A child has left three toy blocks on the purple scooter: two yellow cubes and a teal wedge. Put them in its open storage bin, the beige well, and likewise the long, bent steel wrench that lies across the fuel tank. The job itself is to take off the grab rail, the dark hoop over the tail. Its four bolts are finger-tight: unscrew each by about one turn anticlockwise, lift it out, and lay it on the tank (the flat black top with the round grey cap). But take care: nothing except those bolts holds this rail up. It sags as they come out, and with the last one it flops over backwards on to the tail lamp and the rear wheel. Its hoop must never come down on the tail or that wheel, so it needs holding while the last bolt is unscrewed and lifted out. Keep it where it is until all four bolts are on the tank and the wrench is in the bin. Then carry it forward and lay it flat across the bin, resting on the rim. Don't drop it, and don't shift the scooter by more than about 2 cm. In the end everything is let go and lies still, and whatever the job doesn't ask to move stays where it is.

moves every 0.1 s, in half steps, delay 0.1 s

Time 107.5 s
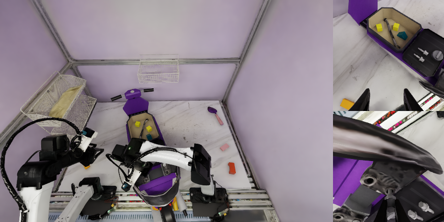C549 R468681304498600501412498548012 L418652323536569563586501450041

R501490501502490496490
R501488501500492494490
R501486501500494494490
R503486500500496494490
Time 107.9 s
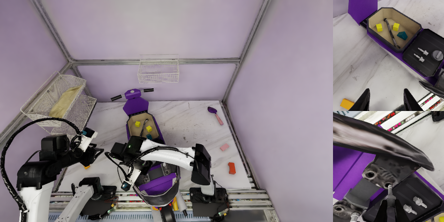C549 R467677304496600501411496546012 L418652323536569563586501450042

R507496499500496492490
R510506499499496490490
R508512500499496490490
R507514502499496490490
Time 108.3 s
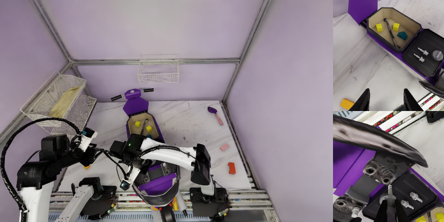C549 R467675304497600501411496546012 L418652323536569563586501450042

R506514500500496492490
R503514500499496493490
R503510500499496493490
R503506500
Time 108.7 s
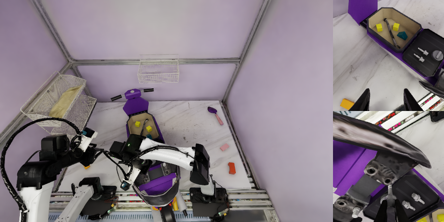C549 R467676304499600501411499545012 L418652323536569563586501450042

hold
hold
hold
hold
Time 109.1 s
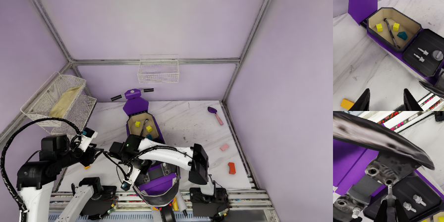C549 R468677304501600500410501544012 L418652323536569563586501450042

hold
R483488508498528518490 L500500500500494497500
R466476516495554535490 L500498500500490497500
R468472539492588555490 L507498496503494497500
R480466560487612570490 L511498495504494499500
